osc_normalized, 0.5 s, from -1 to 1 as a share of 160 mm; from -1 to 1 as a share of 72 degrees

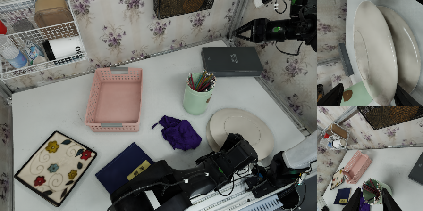R 405 -294 339, 69 58 -43, 33 -78 -53, 33. L 142 -198 76, 46 -67 -58, -34 46 -82, 75. Camera -50 161 779, 53 -20 -83, -36 -93 0

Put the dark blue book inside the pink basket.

[0.000, 0.000, 0.000, 0.000, 0.000, 0.000, 0.23, -0.097, 0.174, 0.019, 0.052, 0.038, 0.012, -0.90]
